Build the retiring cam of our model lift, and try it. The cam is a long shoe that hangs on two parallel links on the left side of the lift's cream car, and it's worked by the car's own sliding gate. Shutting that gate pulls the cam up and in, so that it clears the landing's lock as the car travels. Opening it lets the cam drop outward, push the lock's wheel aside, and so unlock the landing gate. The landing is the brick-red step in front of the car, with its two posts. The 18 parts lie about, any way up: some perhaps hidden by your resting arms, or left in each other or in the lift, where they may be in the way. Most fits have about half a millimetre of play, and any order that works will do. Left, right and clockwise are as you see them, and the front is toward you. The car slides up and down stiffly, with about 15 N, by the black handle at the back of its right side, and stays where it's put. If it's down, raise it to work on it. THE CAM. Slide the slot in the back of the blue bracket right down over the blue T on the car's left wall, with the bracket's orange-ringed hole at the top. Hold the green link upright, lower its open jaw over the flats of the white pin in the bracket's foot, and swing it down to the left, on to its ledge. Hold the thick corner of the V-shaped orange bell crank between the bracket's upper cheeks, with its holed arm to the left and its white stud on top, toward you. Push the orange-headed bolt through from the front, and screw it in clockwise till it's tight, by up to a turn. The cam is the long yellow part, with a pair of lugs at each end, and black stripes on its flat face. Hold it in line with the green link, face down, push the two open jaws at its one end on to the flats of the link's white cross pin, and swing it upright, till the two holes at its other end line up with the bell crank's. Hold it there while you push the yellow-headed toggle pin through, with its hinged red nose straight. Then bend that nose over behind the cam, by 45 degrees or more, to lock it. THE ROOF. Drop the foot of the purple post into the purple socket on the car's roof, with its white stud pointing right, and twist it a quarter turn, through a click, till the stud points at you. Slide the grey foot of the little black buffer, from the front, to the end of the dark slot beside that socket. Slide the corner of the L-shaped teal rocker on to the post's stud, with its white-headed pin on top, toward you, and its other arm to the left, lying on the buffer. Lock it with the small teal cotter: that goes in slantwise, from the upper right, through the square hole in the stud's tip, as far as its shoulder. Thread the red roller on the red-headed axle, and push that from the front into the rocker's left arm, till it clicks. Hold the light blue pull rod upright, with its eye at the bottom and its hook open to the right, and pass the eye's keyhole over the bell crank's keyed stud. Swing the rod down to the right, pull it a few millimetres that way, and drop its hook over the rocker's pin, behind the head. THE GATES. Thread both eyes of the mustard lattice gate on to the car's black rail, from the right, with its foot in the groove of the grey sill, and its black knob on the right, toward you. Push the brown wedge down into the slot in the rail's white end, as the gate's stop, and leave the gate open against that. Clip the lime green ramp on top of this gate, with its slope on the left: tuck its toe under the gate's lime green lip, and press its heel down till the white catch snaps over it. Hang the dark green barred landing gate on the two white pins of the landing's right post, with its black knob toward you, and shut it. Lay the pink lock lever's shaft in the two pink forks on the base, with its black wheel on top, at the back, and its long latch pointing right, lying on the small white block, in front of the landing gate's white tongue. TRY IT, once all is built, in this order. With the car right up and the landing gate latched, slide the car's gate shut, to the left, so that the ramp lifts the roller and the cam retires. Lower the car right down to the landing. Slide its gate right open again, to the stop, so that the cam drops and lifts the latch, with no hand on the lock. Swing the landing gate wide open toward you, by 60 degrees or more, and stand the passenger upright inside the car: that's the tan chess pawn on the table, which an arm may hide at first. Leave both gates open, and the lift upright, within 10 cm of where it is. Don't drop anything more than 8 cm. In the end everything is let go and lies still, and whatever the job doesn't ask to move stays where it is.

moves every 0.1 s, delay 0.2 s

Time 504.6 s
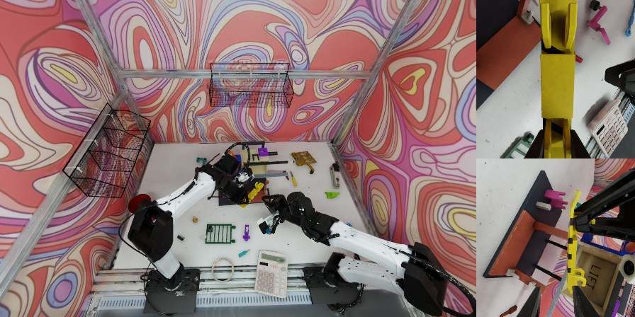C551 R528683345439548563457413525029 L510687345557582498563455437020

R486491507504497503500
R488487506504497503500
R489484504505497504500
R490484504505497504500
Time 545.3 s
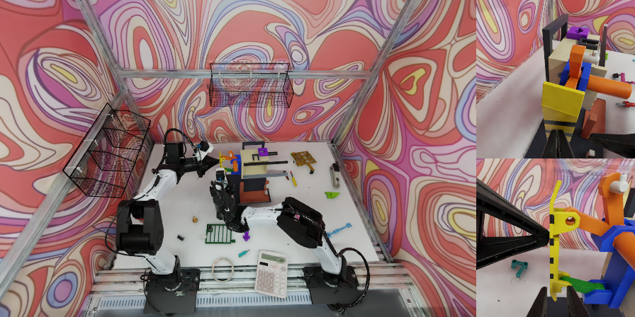C551 R484673374493501600600497507017 L481666383587531538540499408000

hold
R499502501
R499502501
R499503500
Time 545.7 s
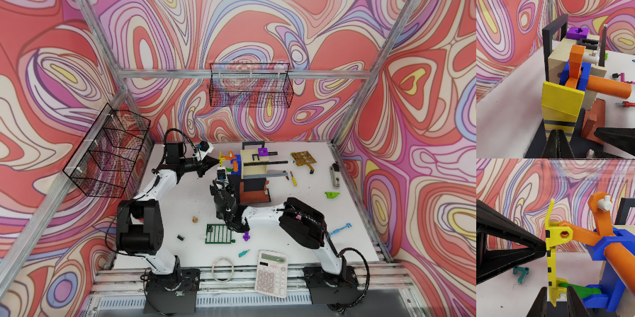C551 R485671374494499600600499506017 L481666383587531538540499408000

R499503500
R499503500
R499503501
R499503501
R499503500
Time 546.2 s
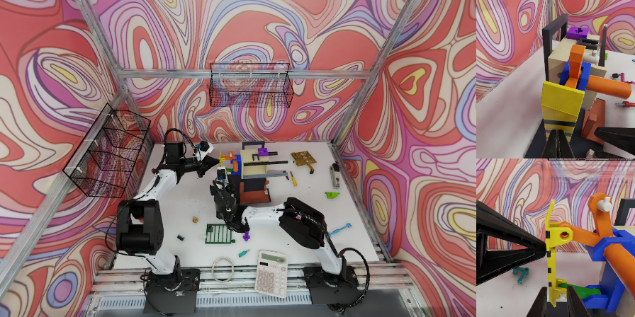C551 R485671374494499600600499506017 L481666383587531538540499408000

R499503500
R500499498500499500519
R501496495500499500519
R504489493501498501510
R508482492501497502500
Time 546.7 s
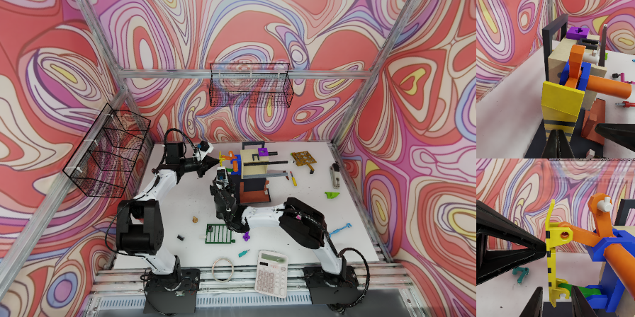C551 R485671374494499600600498506035 L481666383587531538540499408000

R511473491502497503500
R513464492503497505500
R513463492503497505500
R513467492503496504500
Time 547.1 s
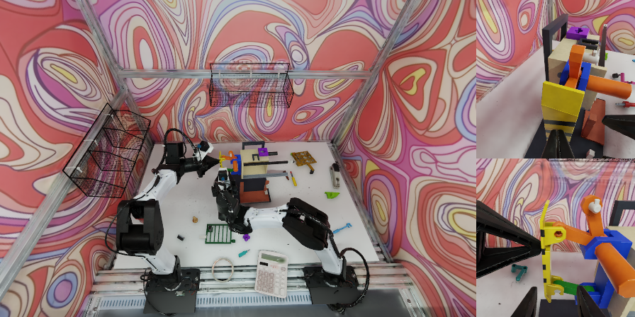C551 R487667372493499600600499507035 L481666383587531538540499408000

R514472492503496503500
R514473492503496503500
R517469491503495504500
R521464490504495504500
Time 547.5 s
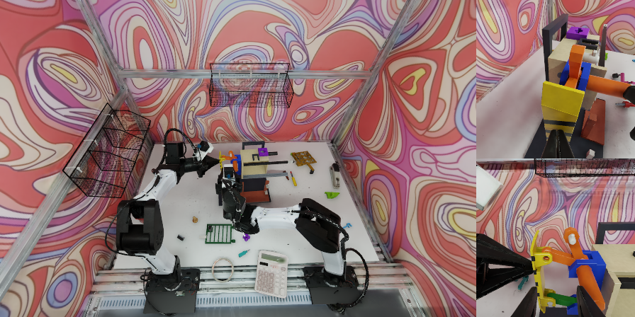C551 R491660370491496599600501509035 L481666383587531538540499408000

R529458488505495505500
R535453487506494505500
R543451486507494505500
R549450486508494505500
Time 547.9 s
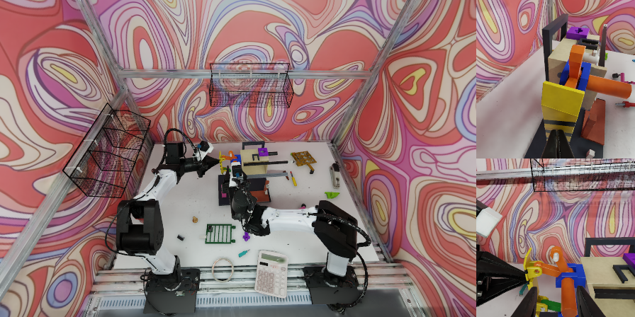C551 R499649365486492599599505515035 L481666383587531538540499408000

R549458490508495504500
R544467494507495502500
R538475496506496499500
R523486498504496498500
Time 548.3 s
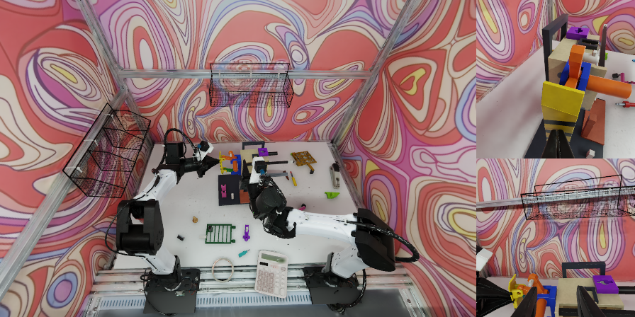C551 R513635361484485597598510518035 L481666383587531538540499408000

R523491501503497495500
R527494505503498493500
R536494508503499492500
R527494505503499494500
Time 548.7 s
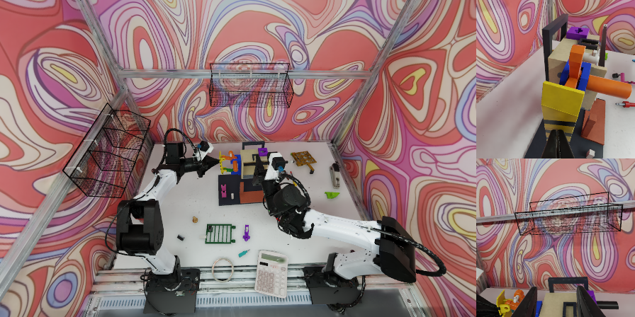C551 R525629362483479596598509519035 L481666383587531538540499408000

R524497508501499493500
R524503514499500491500
R530507519498501489500
R524506514498501491500
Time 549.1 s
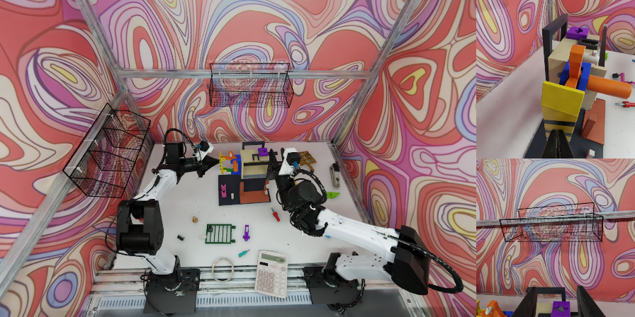C551 R536625365485476596598505516035 L481666383587531538540499408000

R520509514497501491500
R520513517495501491500
R527516523493502490500
R522513518494502493500
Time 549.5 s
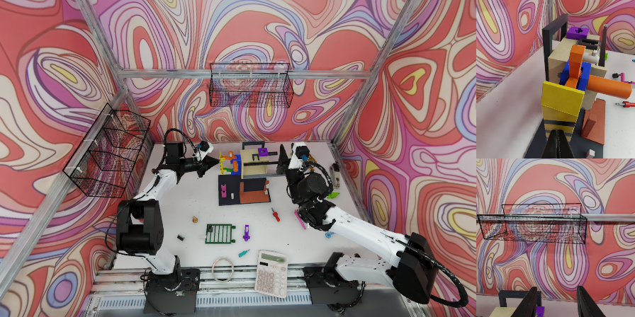C551 R545626371489479597599499511035 L481666383587531538540499408000

R520512516494501495500
R521512516493501496500
R528514521492502496500
R523510516493502498500
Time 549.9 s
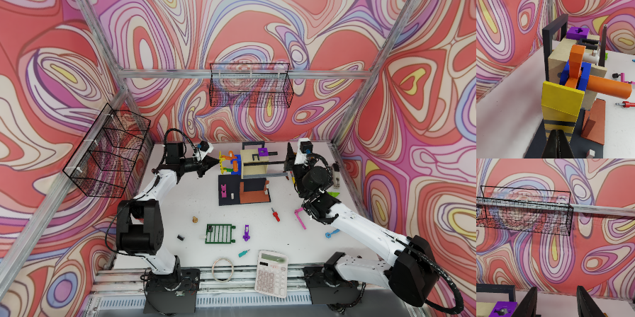C551 R555631378493486599600492505035 L481666383587531538540499408000

R519511515493501500500
R520515517491502501500
R527519521490503501500
R522516517491503501500
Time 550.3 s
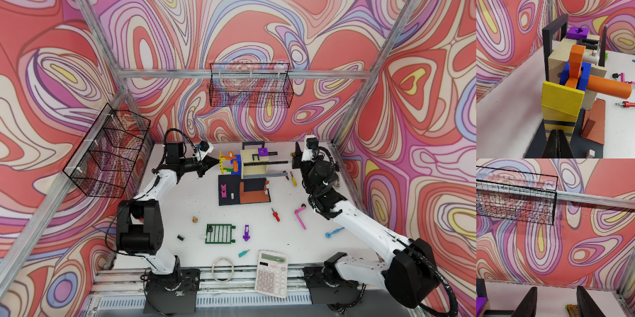C551 R563635382498492600599489501035 L481666383587531538540499408000

R520520515491502502500
R521522514490502503500
R527526516488503504500
R522521512490503504500
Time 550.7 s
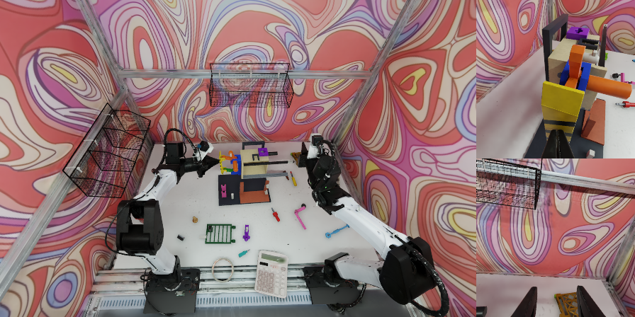C551 R572641387504502600599487496035 L481666383587531538540499408000

R519523509490503505500
R519527508489503506500
R524533509487504507500
R521527508490504506500
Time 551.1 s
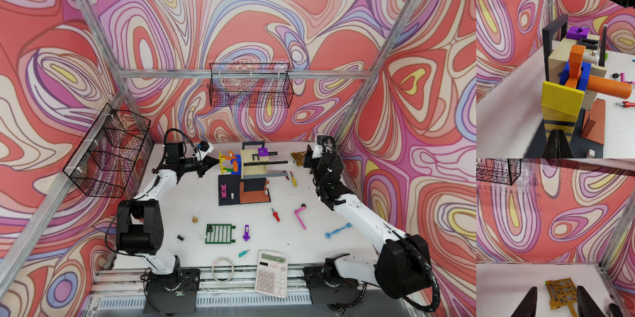C551 R580649390509513599599489492035 L481666383587531538540499408000

R517529505489503507500
R515532503488503508500
R517539502486504508500
R514531501489503507500
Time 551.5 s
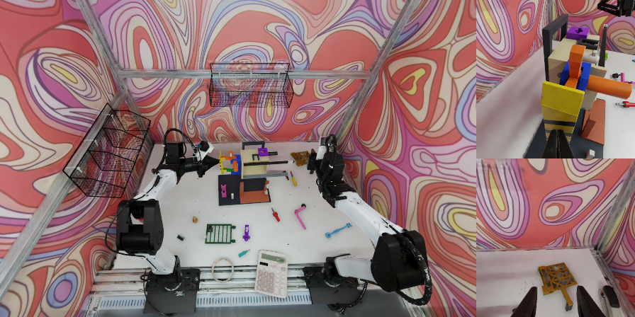C551 R587658391514525596599491488035 L481666383587531538540499408000

R509535499488502507500
R506539497486501507500
R507547496483502508500
R504555494480501507500
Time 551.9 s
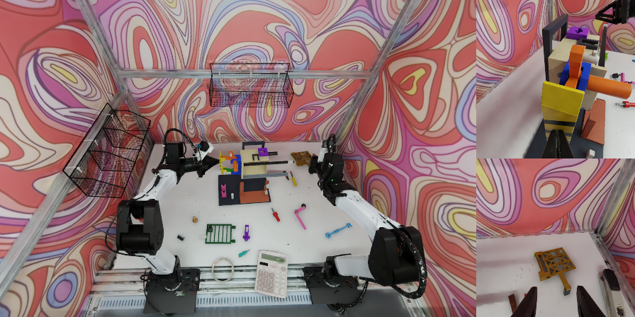C551 R591667391515535592599494486035 L481666383587531538540499408000

R499556492480500507500
R496551492481499507500
R492551492480497506500
R489551492479495505500
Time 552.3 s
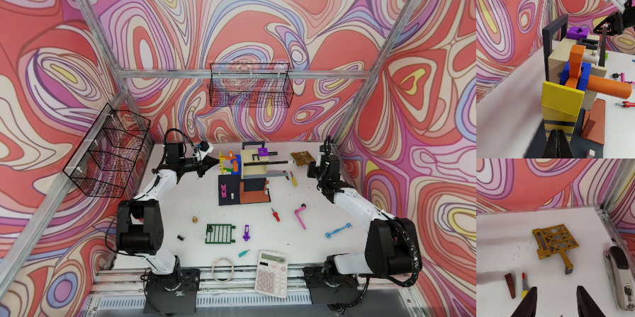C551 R591681390514552584599495487035 L481666383587531538540499408000

R489543494482495504500
R485539496483493504500
R483534497483492503500
R485528498486492503500
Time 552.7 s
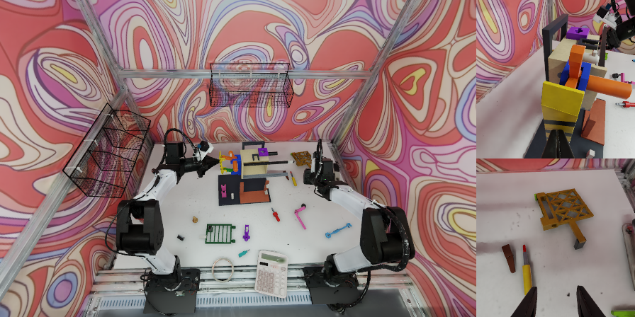C551 R589696387509568573600496492035 L481666383587531538540499408000

R483527497486491502500
R483525496487491502500
R483523497488491502500
R486520496489492501500
